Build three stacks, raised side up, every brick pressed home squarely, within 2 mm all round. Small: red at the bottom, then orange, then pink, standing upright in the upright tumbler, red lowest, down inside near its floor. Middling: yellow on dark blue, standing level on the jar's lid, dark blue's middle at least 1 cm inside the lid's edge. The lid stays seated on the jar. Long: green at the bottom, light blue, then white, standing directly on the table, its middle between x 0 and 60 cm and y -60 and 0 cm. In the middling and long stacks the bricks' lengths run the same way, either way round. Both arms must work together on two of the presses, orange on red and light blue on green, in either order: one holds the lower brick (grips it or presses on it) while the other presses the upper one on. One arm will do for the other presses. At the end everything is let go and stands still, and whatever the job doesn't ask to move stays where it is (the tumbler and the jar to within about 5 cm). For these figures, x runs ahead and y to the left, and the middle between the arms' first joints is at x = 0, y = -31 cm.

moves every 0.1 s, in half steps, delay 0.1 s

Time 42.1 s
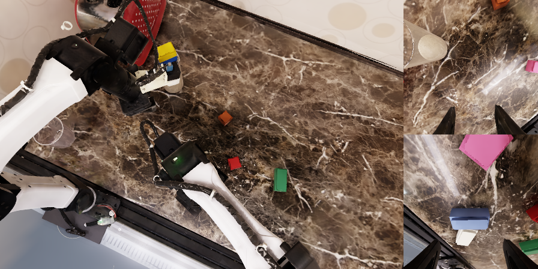C575 R505678255518597485566499575076 L468656310524597509532501405046

R515498480489496490500
R510498484492498493500
R507496490494498496500
R505496496
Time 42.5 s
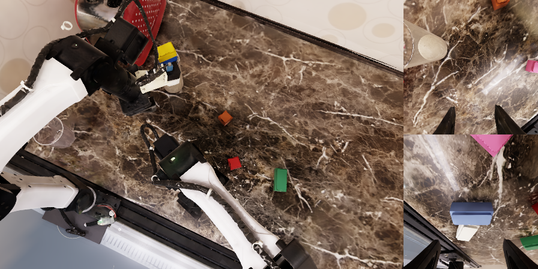C575 R506678252522596481565500576076 L468656310524597509532501405046

hold
hold
hold
hold
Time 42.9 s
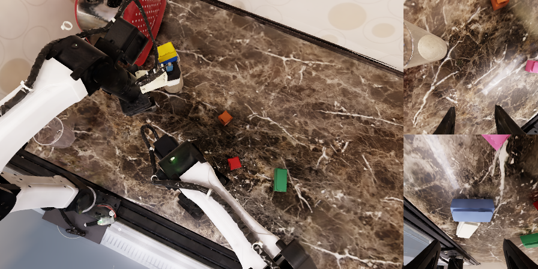C575 R507678252523595481565500576076 L468656310525597508532500405046

R492518511506502504500
R483536521510502507500
R486554518507504506500
R495568509
R502564499500504500500
R504554498500504500500
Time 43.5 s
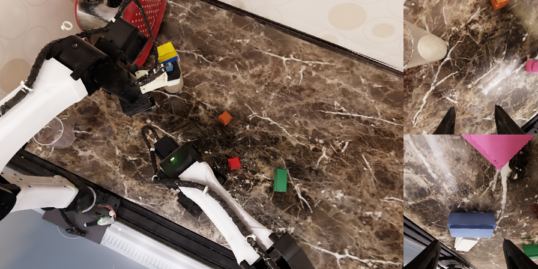C575 R506685253522596481565500576076 L468656310525597508532500405046

R501536502500504500500
R502526499
R502518499
R502512499
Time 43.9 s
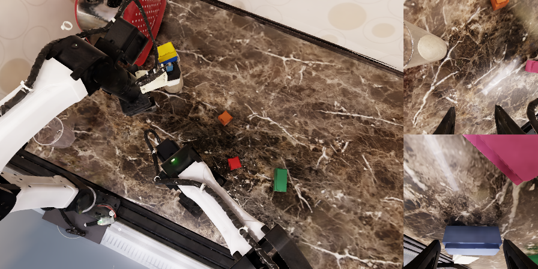C575 R506689252523595481565500576076 L468656310525597508532500405046

R500510500
R502508499
R502508499500504500494
R502508499500504500494
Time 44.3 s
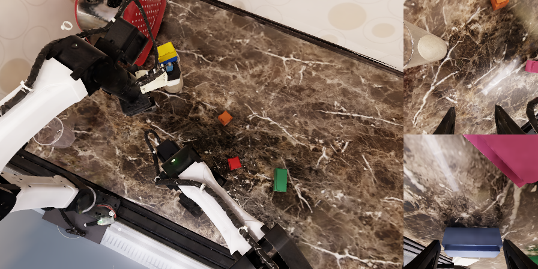C575 R506690252523596481565500576074 L468656310525597508532500405046

R502506499
R501506497
hold
hold
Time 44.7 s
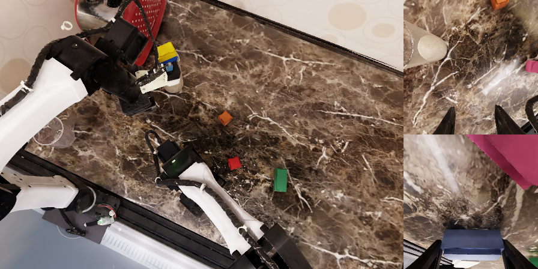C575 R506690252523595481565500576071 L468656310525597508532500405046

R498500501500500500460
R500500500500500500460
R500500500500500500460
R500498500500500500460
